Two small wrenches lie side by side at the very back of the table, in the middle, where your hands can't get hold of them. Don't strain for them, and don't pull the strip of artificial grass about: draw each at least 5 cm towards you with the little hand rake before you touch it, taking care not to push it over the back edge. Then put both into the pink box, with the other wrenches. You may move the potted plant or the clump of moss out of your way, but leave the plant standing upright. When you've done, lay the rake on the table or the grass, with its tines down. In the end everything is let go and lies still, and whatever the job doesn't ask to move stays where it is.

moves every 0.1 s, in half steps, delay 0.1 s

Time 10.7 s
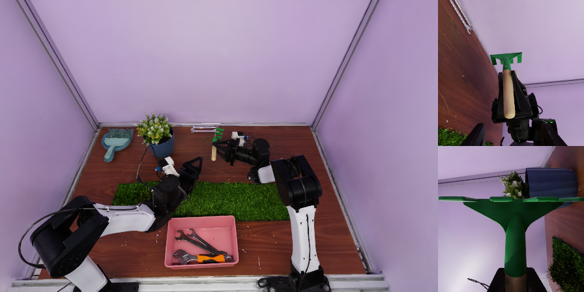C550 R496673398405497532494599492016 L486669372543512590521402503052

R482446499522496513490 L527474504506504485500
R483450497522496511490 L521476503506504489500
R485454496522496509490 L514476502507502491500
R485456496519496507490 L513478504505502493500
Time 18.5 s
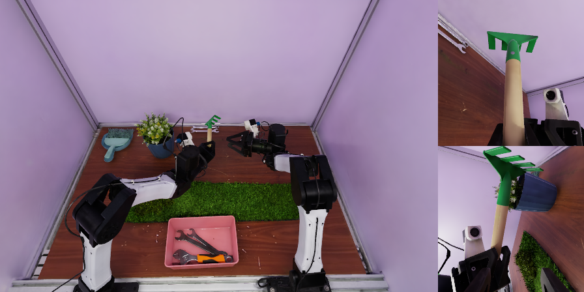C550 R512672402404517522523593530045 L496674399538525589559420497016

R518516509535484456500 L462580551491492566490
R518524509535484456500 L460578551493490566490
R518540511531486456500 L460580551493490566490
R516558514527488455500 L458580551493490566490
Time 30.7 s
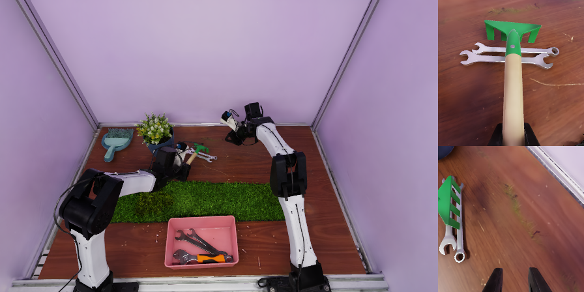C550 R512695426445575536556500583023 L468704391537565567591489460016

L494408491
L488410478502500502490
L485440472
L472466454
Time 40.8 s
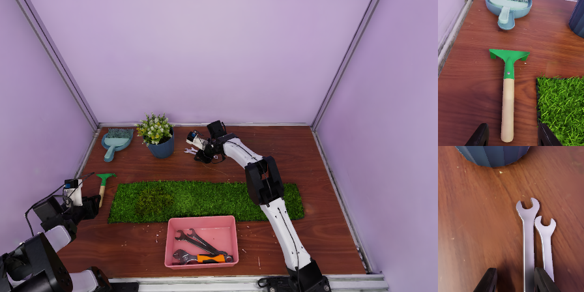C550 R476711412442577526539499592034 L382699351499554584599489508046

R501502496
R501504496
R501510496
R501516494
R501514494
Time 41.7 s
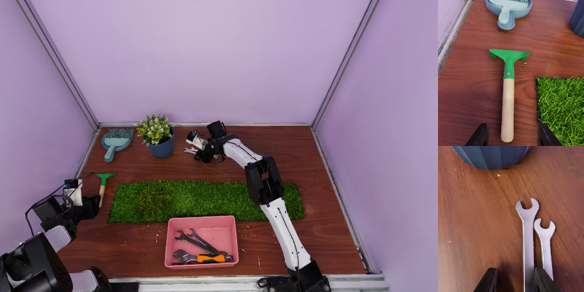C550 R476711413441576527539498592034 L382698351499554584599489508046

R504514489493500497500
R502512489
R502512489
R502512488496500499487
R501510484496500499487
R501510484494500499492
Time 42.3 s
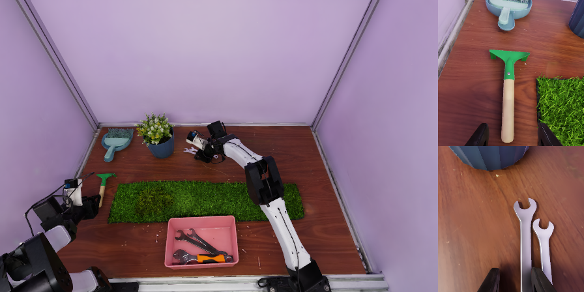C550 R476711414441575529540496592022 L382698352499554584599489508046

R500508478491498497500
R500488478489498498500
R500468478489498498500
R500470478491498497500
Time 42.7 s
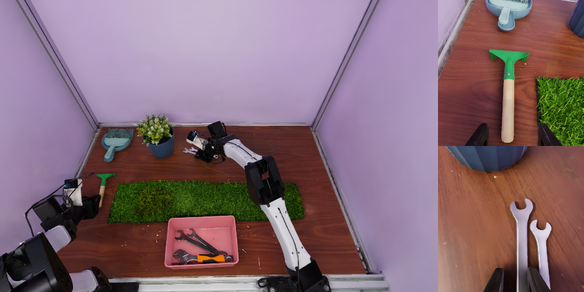C550 R476711413442576528540497592021 L382698352499554584599489508046

R499470482494498499500
R496470488
R496470488
R494470489
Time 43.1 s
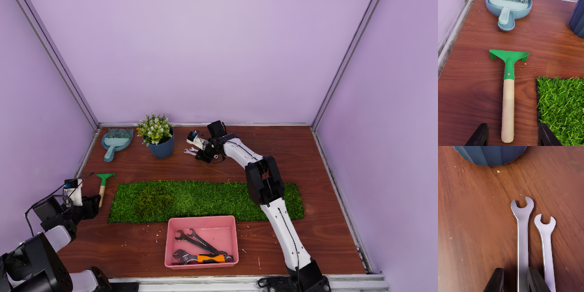C550 R477711412443578526540499592021 L382698352499554584599489508046

R494470491
R494470491
R493470493
R493472495
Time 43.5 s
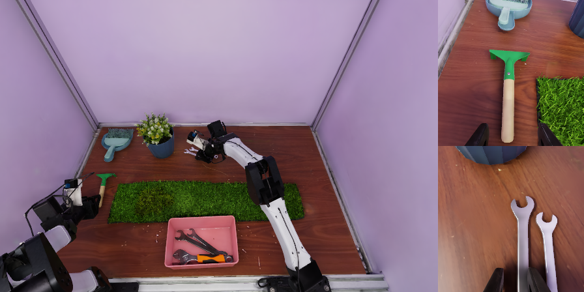C550 R477711411443578525540500592021 L382698352499554584599489508046

R493472497
R492472501505498503500
R491474506507498505500
R491474510509498505500
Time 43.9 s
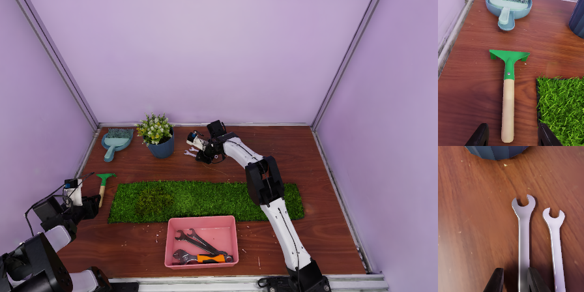C550 R477711409444580522540502592021 L382698352499554584599489508046

R492472511509500505500
R492476511509500505500
R492476511509500505500
R494476511509500505500
R494476513509500505500
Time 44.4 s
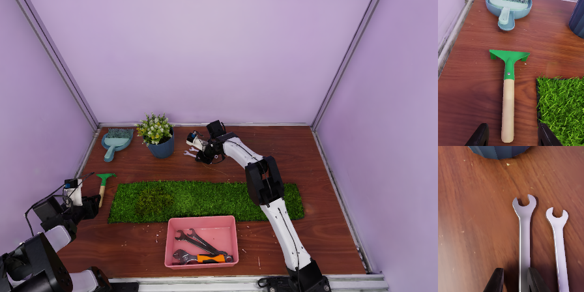C550 R477711409444580522540503592021 L382698352499554584599489508046

R496476515509500505500
R496478515509500505500
R498482512507500503500
R499488508
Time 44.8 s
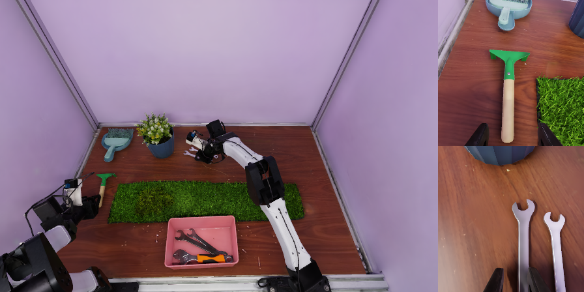C550 R476708410443578524540500592021 L382698352499554584599489508046

R501494506
R501498504
R501498504
R505504503500500502519
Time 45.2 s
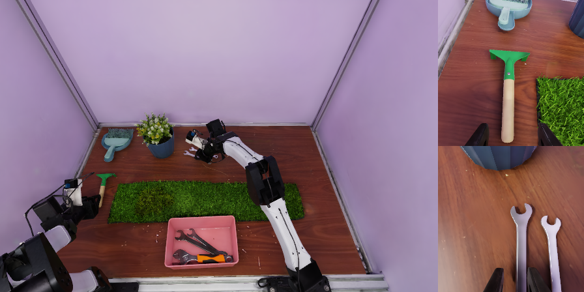C550 R476708410443578524540500592021 L382698352499554584599489508046

R507510503500500502519
R506516501500500500510
R505524495
R505526493
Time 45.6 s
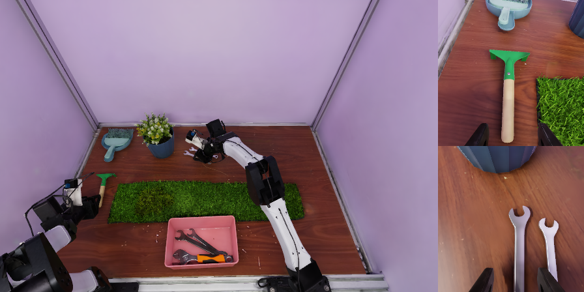C550 R476708411442577526540499592039 L382698352499554584599489508046

R505530495
R503532495
R503532495
R505532493
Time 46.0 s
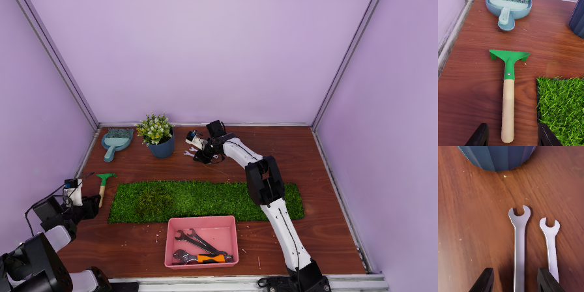C550 R476709411442577526540498592039 L382698352499554584599489508046

R507532491
R507530491
R507528493
R505526493
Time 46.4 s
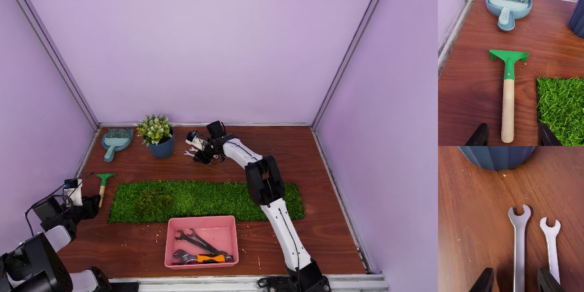C550 R476710411442577526540499592039 L382698352499554584599489508046

R505526493
R505524493
R503520495
R502516498
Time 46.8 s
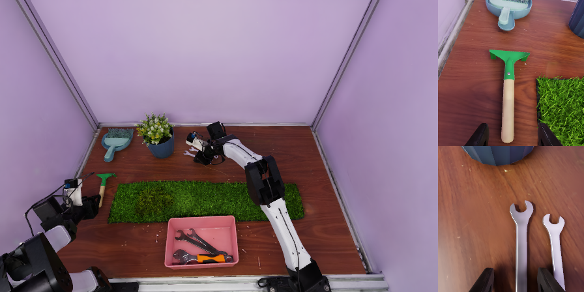C550 R476711410442578525540499592039 L382698352499554584599489508046

R502512500
R502512500
R502512500
R500512498
R500512498
R500510498
R500508498
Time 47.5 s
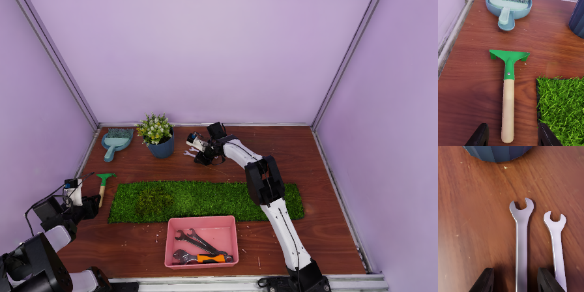C550 R476712410442578525539500592039 L382698352499554584599489508046

R500506498
R500506498
R500506498
R500506498
R500506498
R502506498
R502506500
R502506500
R502504498
R502504498500500500460
R502506498498500500460
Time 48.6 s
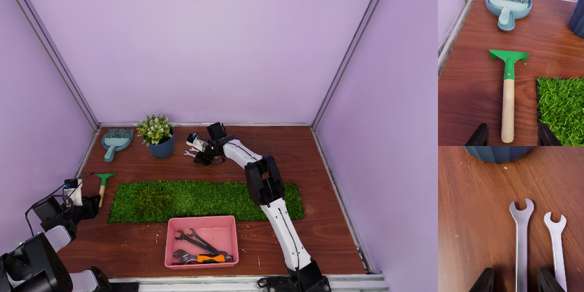C550 R476712410442577525539499592017 L382698352499554584599489508046

R502506498498500498483
R503506495498500498490
R501506496498500498490
R504506497498500498490
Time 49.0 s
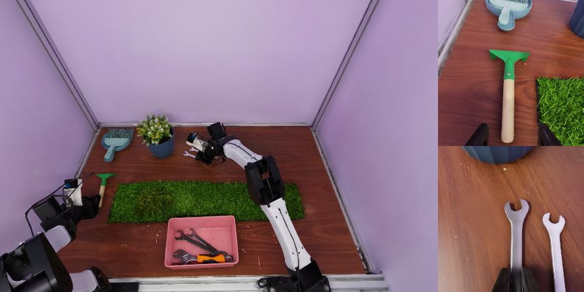C550 R476712410442577525539499592011 L382698352499554584599489508046

R504460489
R505414481
R505388446498496498490
R511362417502494500490
R505368432507494503490
R491360445517492507490
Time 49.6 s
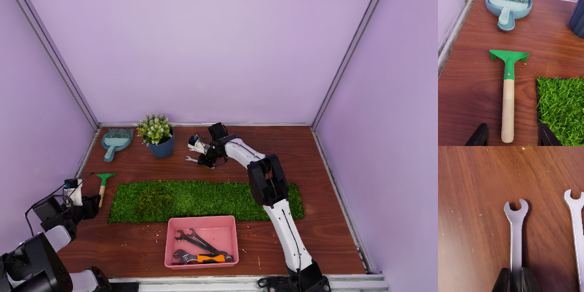C550 R481706398446582516538507592011 L382698352499554584599489508046

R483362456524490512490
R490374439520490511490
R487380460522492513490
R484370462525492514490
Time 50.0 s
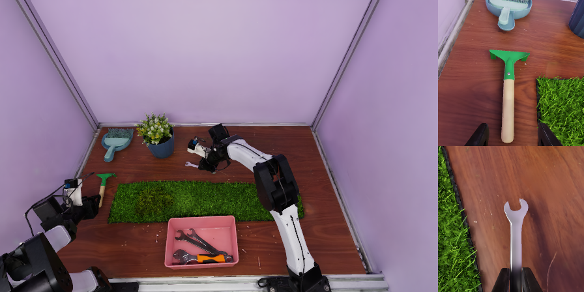C550 R482701388446583513535508593000 L382698352499554584599489508046

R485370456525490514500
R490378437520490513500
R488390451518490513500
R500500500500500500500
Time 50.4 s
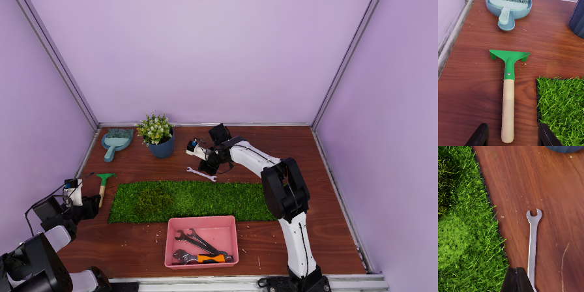C550 R481691379444582514532506595000 L382698352499554584599489508046

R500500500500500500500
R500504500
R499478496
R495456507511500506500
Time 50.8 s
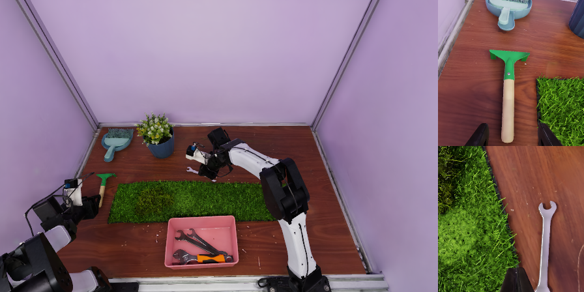C550 R482697378447584510532510594000 L382698352499554584599489508046

R495456509511500506500
R495456509511500506500
R498466527514504498519
R502476540516506489519
R504482550518506485514
R503490544514506488500
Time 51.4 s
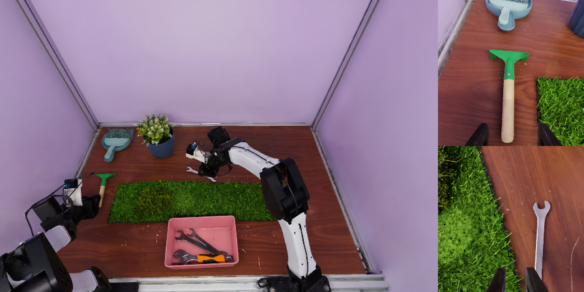C550 R482694383450585516534502594018 L382698352499554584599489508046

R507512531508506485519
R508522523503504483519
R506518525504504485510
R502510526506504487500
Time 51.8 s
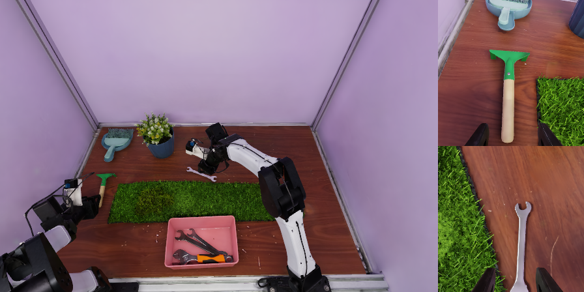C550 R483697386456588518536499593036 L382698352499554584599489508046

R502506524506504489500
R500506522506502489500
R500506522506502489500
R499506516505502491500
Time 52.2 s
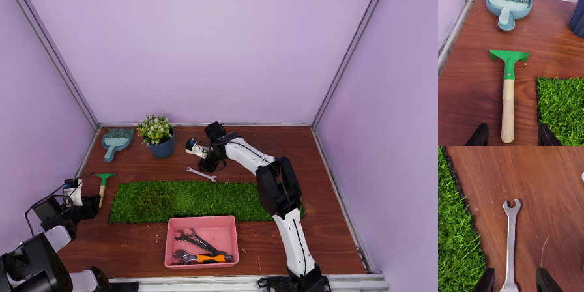C550 R485698389461590520538496592036 L382698352499554584599489508046

R498504511503500493500
R495500507
R493498507
R491498506
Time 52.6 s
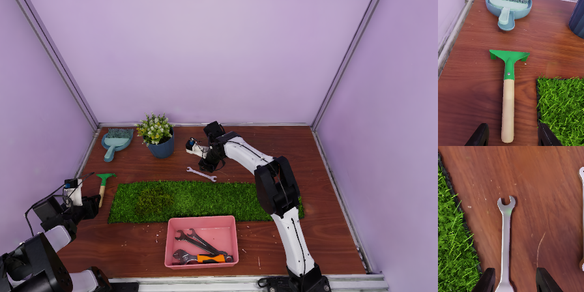C550 R485699390463590520538495592036 L382698352499554584599489508046

R491498506
R492498503
R494498503
hold
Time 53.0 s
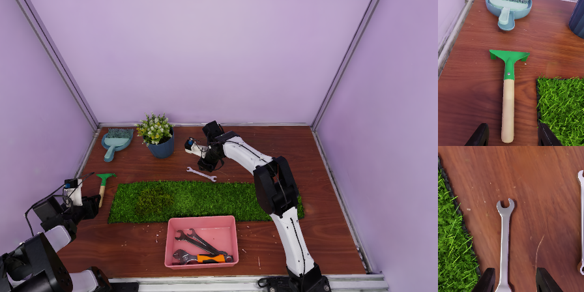C550 R484699390463590521538494592036 L382698352499554584599489508046

hold
hold
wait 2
R497524494498502498495
R494544491495504497495
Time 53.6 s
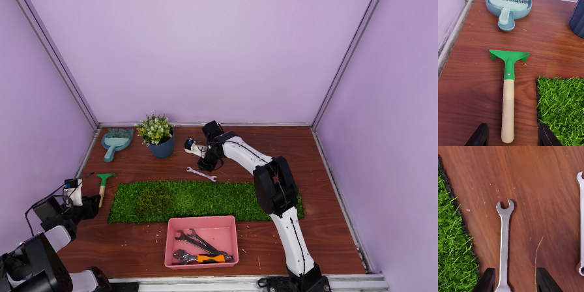C550 R484699390463590521538494592035 L382698352499554584599489508046

R492556489493504497500
R494562487491504495500
R498554488493506497500
R499540492496506499500
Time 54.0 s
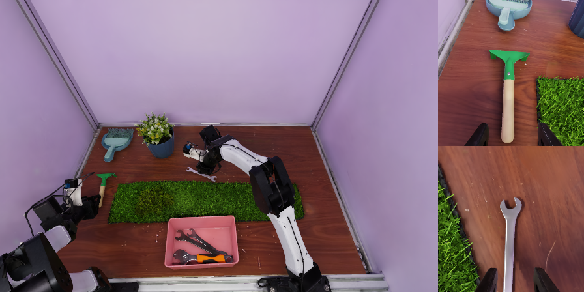C550 R483706389465592519537495593032 L382698352499554584599489508046

R501530494498506500500
R500526498
R502528498
R502530498
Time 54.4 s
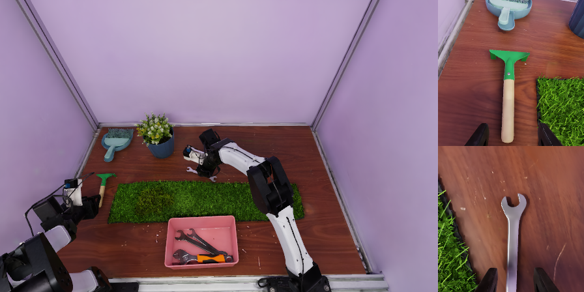C550 R482709388466592519538495592032 L382698352499554584599489508046

R502532498
R501530496
R501524496
R501518496
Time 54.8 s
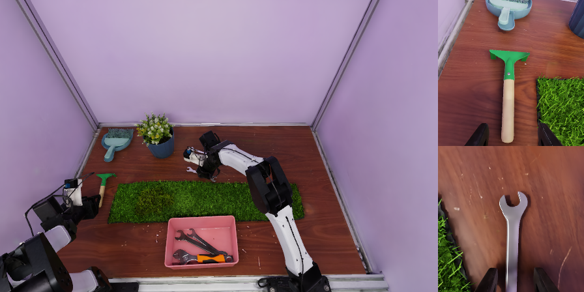C550 R482712389466592519538495592032 L382698352499554584599489508046

R501512496
R503512495
R503512493
R503510493
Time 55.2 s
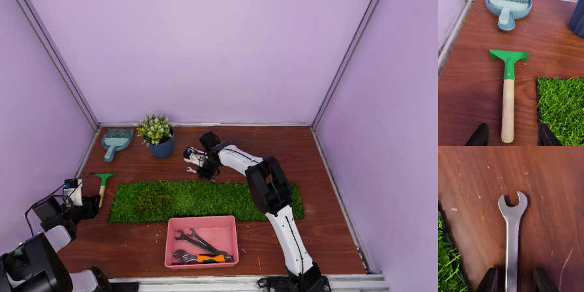C550 R482712389465592520539495592032 L382698352499554584599489508046

R503510493
R505510493
R505510491
R505510491495500497467
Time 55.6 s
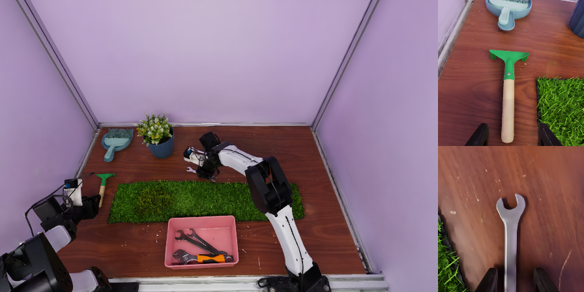C550 R482712389464591520540496592022 L382698352499554584599489508046

R505510491495500497467
R507510495497500496488
R510510496497502496490
R510510496497502496490
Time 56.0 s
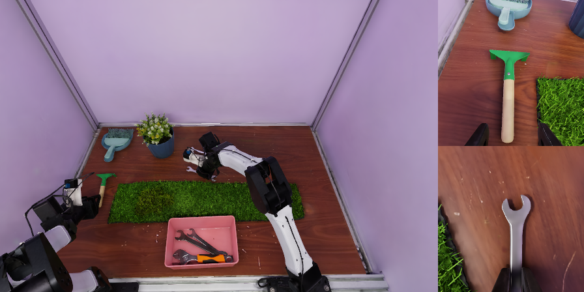C550 R481712388464591520539496592010 L382698352499554584599489508046

R510510496497502496490
R510466488
R509422482
R508382474
R505344469
R497352480505498505490
R489338467510498511490
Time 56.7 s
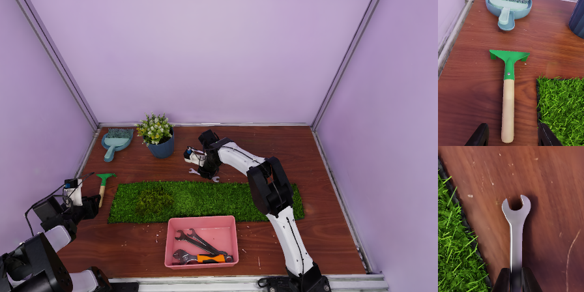C550 R484704384470595514540499592010 L382698352499554584599489508046

R492338449510498511490
R492342416510498511490
R493372432510498511490
R495380420508500511490
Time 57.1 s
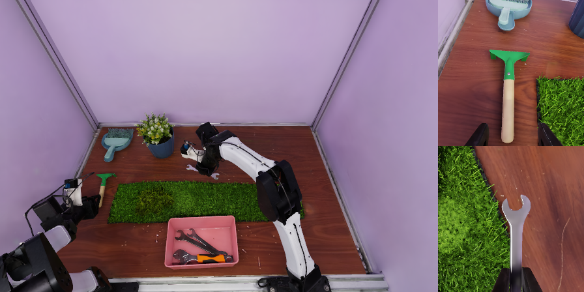C550 R483687372469594515539498592010 L382698352499554584599489508046

R496398428508502509490
R503408418505502507490
R499404417508500511490
R496414448508500513490
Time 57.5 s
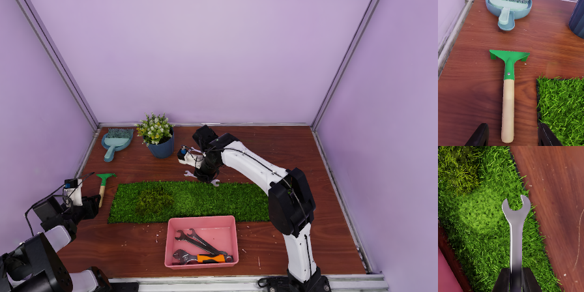C550 R484680359470595513538499592010 L382698352499554584599489508046

R498424448508502513490
R498432439508502513490
R500438423508502511490
R492436416510500515490
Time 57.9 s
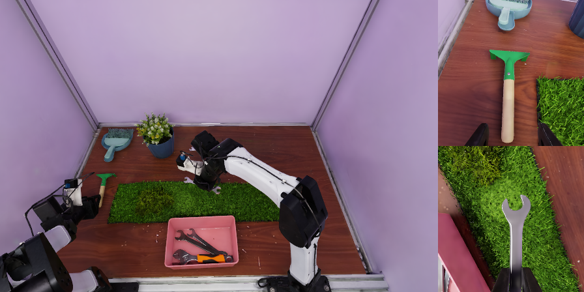C550 R485678350472595512538500592010 L382698352499554584599489508046

R491438418511502516490
R493450422511502516490
R492462426511504516490
R490468429511504516490
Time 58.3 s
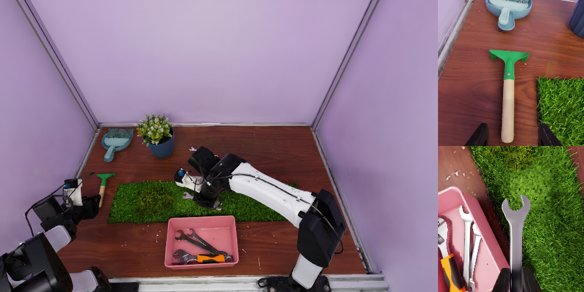C550 R486677334472595512537499593010 L382698352499554584599489508046

R487472433511504516490
R485466456511504518490
R484464464511504520490
R483462472511506520490
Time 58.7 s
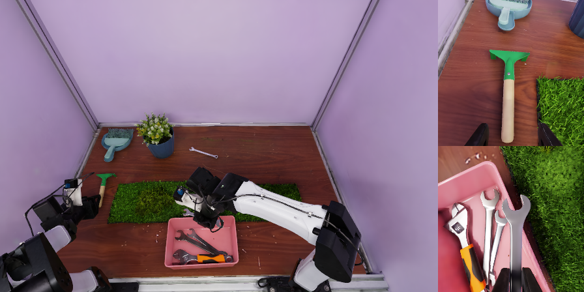C550 R487681322473595512537499593010 L382698352499554584599489508046

R483464470509504519490
R482462475509502519490
R481460483509502519490
R484460488509502519490
